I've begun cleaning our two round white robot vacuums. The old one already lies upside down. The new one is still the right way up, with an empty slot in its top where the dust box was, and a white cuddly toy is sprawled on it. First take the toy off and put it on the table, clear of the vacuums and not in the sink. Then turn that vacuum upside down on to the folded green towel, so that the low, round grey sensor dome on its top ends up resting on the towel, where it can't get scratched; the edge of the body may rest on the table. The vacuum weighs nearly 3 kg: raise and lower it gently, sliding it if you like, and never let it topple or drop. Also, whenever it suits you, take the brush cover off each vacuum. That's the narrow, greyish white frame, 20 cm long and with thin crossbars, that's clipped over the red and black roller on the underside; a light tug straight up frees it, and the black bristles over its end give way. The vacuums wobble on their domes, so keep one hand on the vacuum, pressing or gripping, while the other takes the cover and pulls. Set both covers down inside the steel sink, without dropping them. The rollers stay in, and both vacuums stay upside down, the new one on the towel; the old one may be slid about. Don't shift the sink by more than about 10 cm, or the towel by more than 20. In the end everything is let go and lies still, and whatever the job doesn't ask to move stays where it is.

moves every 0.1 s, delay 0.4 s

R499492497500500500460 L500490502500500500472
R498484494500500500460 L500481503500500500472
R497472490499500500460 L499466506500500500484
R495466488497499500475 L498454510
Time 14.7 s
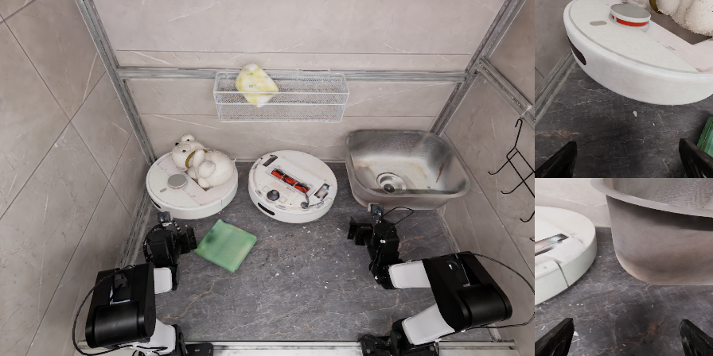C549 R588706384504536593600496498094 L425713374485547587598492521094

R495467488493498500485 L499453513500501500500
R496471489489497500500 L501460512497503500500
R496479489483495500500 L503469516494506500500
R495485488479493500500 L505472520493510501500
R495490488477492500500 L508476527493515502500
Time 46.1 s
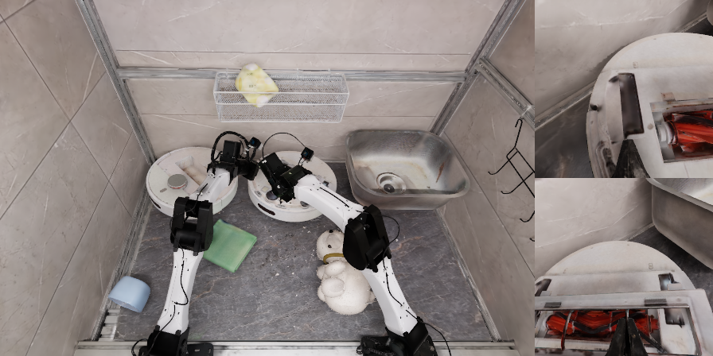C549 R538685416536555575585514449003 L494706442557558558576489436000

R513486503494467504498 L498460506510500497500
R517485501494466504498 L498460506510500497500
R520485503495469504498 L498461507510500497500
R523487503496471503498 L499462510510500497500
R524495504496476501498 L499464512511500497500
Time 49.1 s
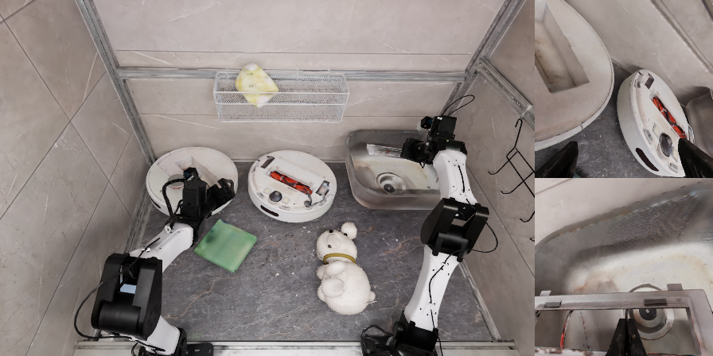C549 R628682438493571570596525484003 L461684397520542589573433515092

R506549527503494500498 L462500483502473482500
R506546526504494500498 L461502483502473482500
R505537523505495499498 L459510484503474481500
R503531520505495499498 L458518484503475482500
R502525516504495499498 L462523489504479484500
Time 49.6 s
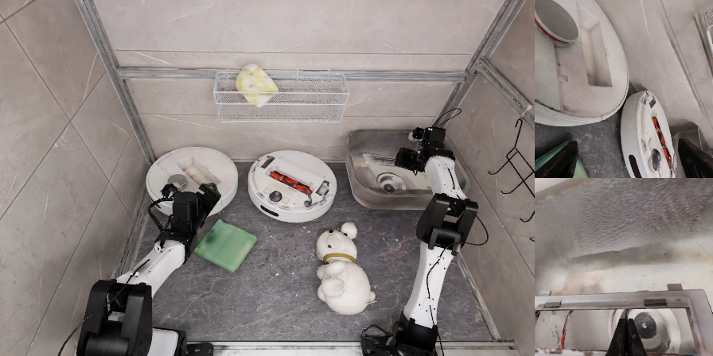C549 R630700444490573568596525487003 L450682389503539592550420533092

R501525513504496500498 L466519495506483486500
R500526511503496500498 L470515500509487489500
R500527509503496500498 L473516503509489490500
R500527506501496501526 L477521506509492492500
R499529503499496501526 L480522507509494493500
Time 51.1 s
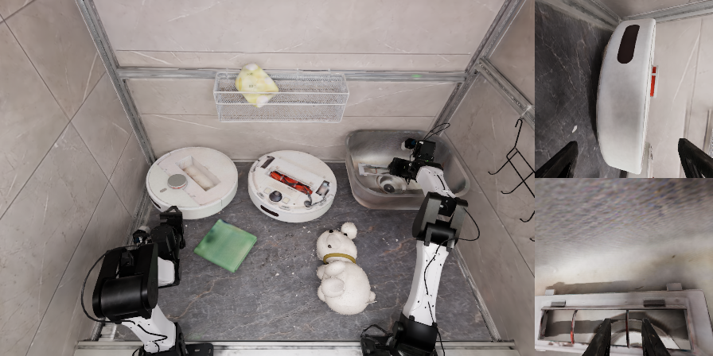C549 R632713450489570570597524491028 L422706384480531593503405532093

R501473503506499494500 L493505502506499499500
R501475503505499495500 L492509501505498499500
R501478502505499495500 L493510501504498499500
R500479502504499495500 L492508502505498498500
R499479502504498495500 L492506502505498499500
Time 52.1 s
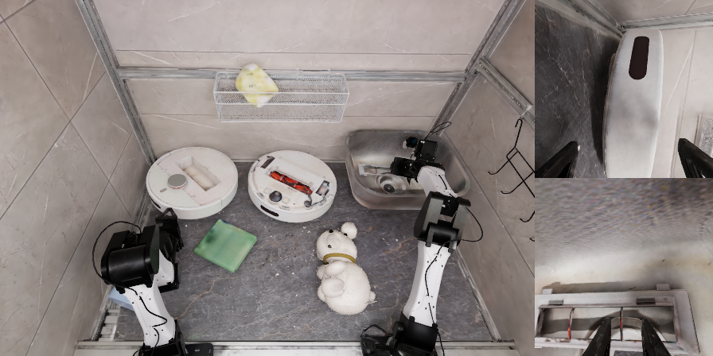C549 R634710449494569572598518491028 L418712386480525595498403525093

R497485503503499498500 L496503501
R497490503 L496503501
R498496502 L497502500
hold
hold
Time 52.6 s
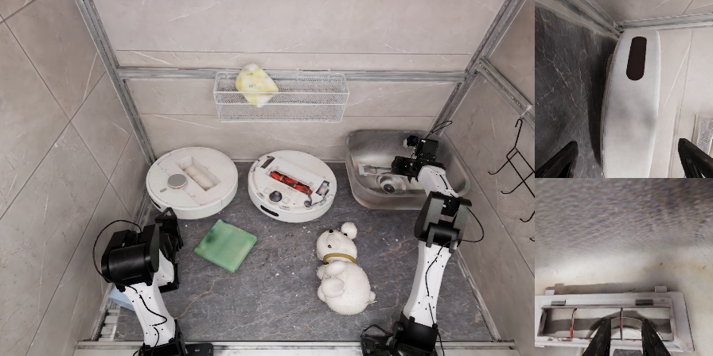C549 R634707449495568573598516492028 L418712386480523595498403523093

hold
hold
hold
R500504499
R500506498
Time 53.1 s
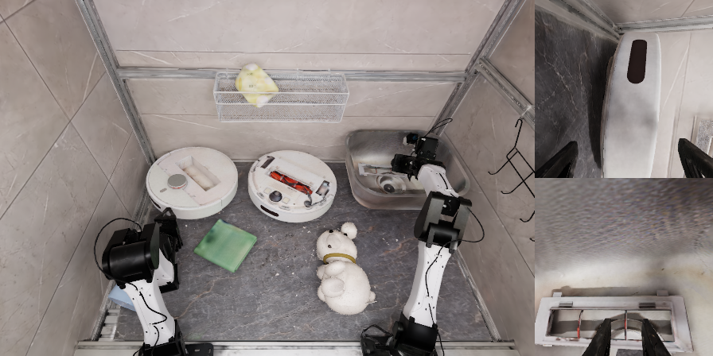C549 R633706450495567574599515493028 L417712386479522595498403522093

R500507498
R500506498
R500506498
R500506499
R500505499
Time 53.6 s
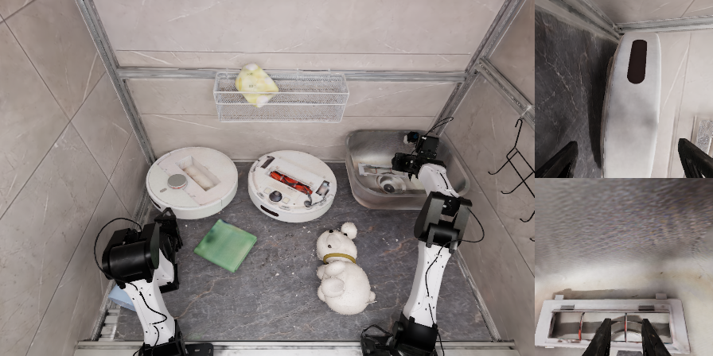C549 R633705450495566575599515493028 L417712386479522595498403522093

R498499493499499500500 L502504503
R495492488500498499500 L504507507
R492482479500497498500 L503508513
R490464476503496496500 L500504517
R489447477506496495500 L500500519
R488443478507495494500 L499500519
R486449477506495494500 L500502512
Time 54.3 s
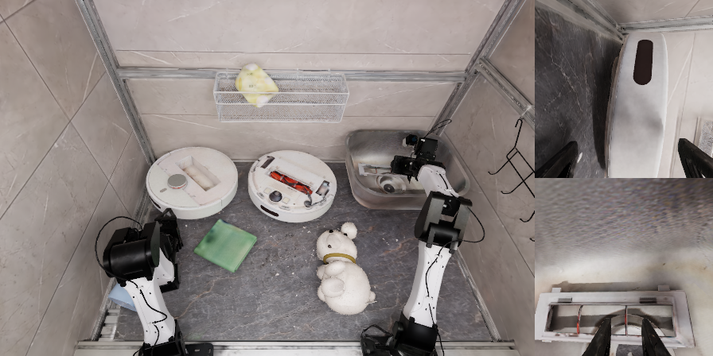C549 R632709446494571571599516493028 L417715388479524595497403524093

R485459475504495495500 L502504505
R485466473502495495500 L503505500
R485467472502495496500 L503505500
R485466471502495496500 L502504506
R486466472502495496500 L501504511
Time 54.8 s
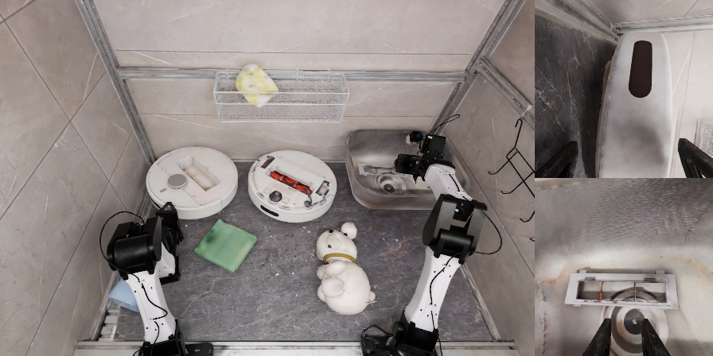C549 R628692437495567574599510498028 L416714394479521595498402521093

R489474479501496496500 L501503511
R490479482500497497500 L500503514
R490485482500497497500 L499505515
R491490484499497498500 L499505514
R493492488 L499505513
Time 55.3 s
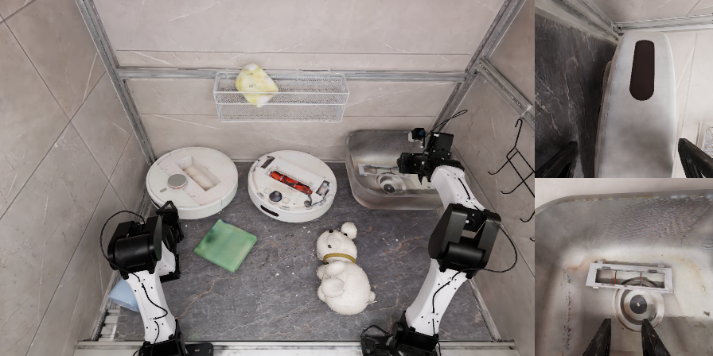C549 R623679427494566575600506503028 L416714397479521595498402521093

R496492494 L500505511
R496495495 L500504512
R496495496 L501504510
R497495496 L501504509
R497495497 L501504508
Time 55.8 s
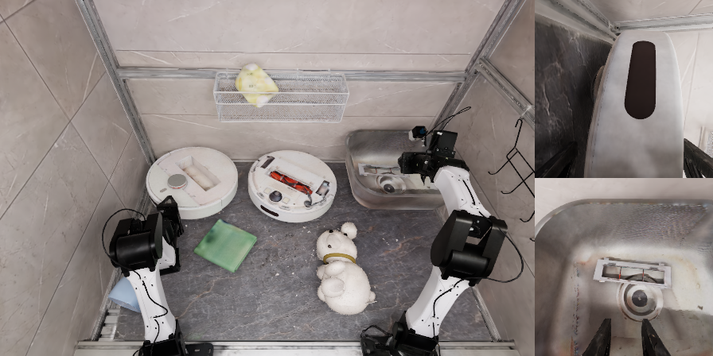C549 R621676424494566574600504505028 L414714402479521595498402521093

R497495497 L501504509
R497495498 L500503509
R498498499 L501503507
L502503504
R501502500 L502503502
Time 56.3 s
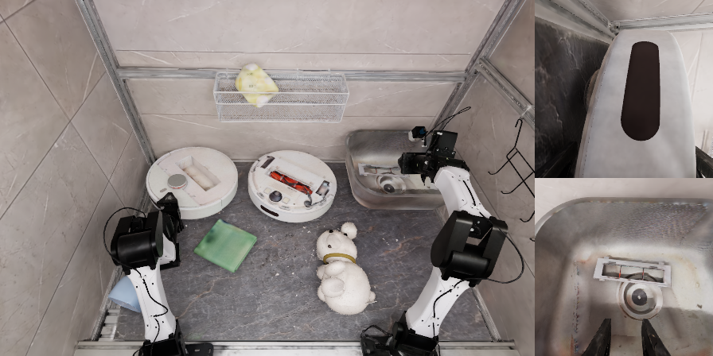C549 R621676423494566574600503506028 L414714405479522595498402522093

L502503502
L502503502
L502502501
hold
hold
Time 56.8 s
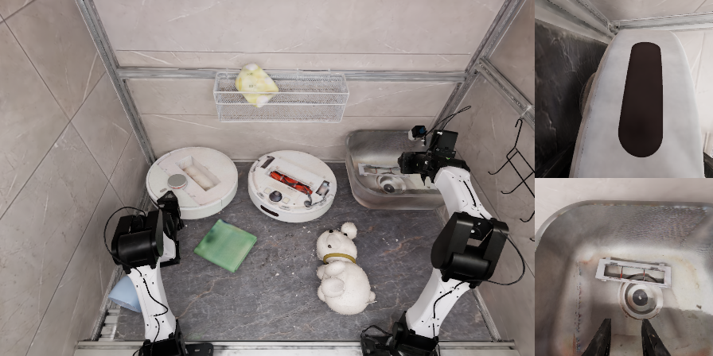C549 R620675423494566575600503506028 L413715407479522595498403522093

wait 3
L500497500504500503487
L500493500507500506487
L500487500507500506474
L500481500506500505479
L500483500504500502460
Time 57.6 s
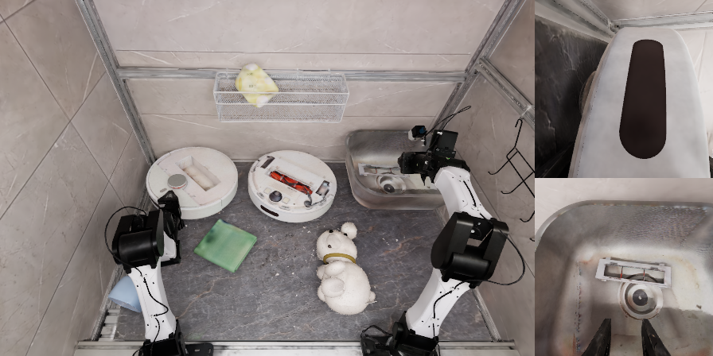C549 R620675423494566575600503506028 L414715407479523595497403523088

L500484500504500500460
L500484500504500499460
L501484500504500499460
L501484500504500499490
L501478500502501501490
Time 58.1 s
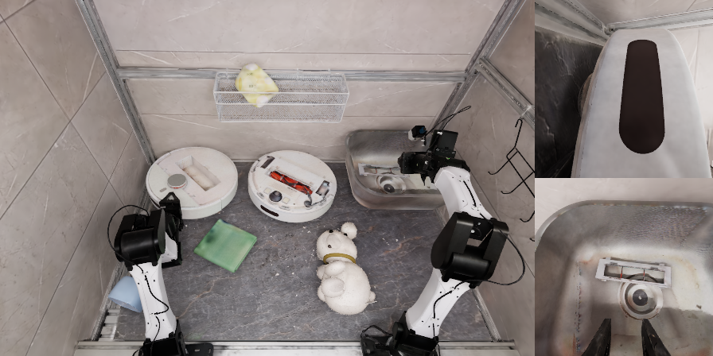C549 R620675423494566575600503506028 L414715407477518596504402520079

L501473500500502503490
L501463499497503507490
L500455499496503510490
L500447499495505514490
L500442500495507518490
L500437500496509523490
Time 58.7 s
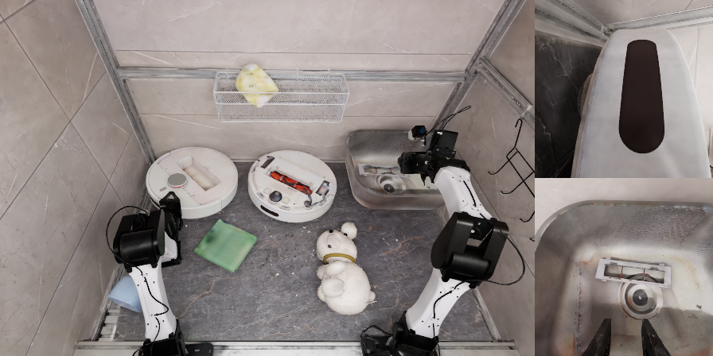C549 R620675423494566575600503506028 L414713407477521595506403523079

L500432503497512528490
L499426505498515534490
L498422505499516539490
R490500498500499500500 L496419504499517542490
R481499496500497500500 L495417504499518545490
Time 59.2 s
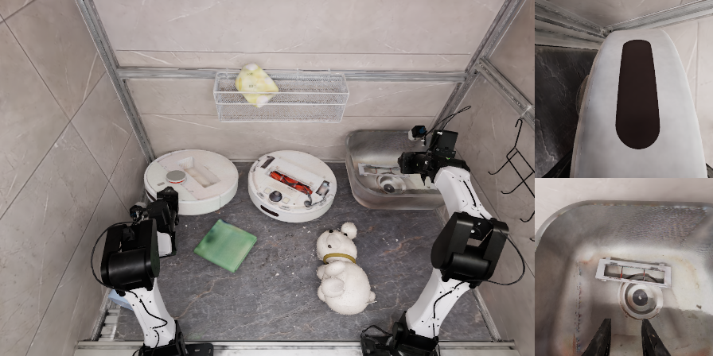C549 R620675423494566575600503506028 L414702404479532592512407536077

R483499495 L495428505502515540490
R475494493500496500500 L492431504501514540490
R470488491501496500500 L488430503501514543490
R463485487502494500500 L483426503498514547490
R459485485502494500500 L480424500497515550490
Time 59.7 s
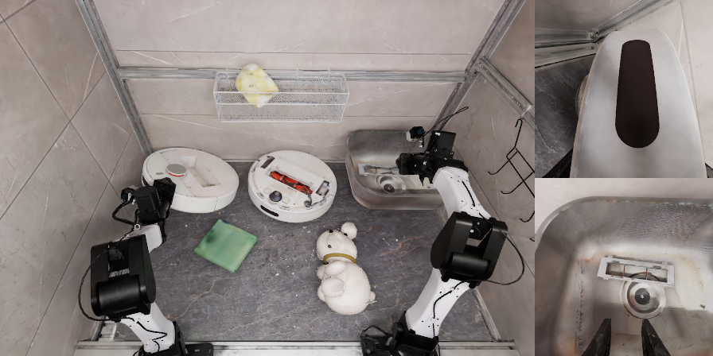C549 R617677423491568573600504508028 L414689404486539591534416542077

R460486485501494500500 L476427497495514551490
R462487486501495500500 L470431494493513551490
R463489486500495500500 L465435491492512551490
R463490485500496500500 L461439489490511552490
R464490485500496500500 L458444487489511551490
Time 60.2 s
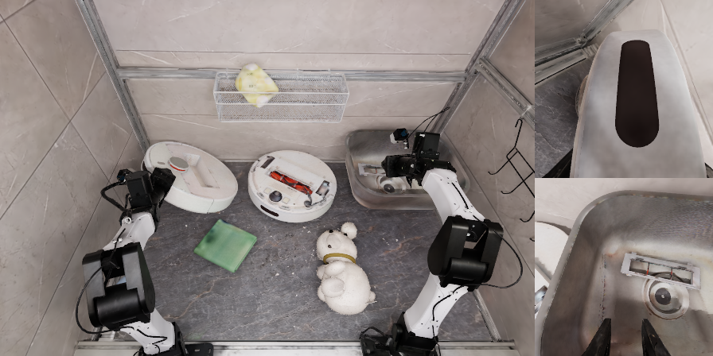C549 R603676420484568572598504518028 L415678405492545589554427541077

R464490485500496500500 L455449486487511551490
R464490485500496500500 L455456486486512549490
R464491485500495500500 L457462487486513546490
R464491484500495500500 L461469487486515544490
R465492484499495501500 L466474486486517542490
